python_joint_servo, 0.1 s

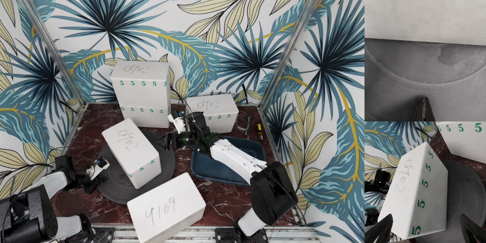R joints 31 91 65 -8 -36 19, 332 10 214, 26 85 -46, 61 -52 -60, 94. L joints 24 75 27 -29 38 66, 231 292 34, 39 -49 -78, -74 -67 5, 0. Camera -109 -55 877, 63 -1 -78, 0 -100 2
right.servo_j([0.541, 1.586, 1.131, -0.145, -0.623, 0.339])
right.gripper.move(0.094)
left.servo_j([0.424, 1.315, 0.475, -0.499, 0.655, 1.154])
left.gripper.move(0.000)

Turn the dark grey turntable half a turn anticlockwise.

left.servo_j([0.329, 1.088, 0.335, -0.567, 0.535, 1.017])
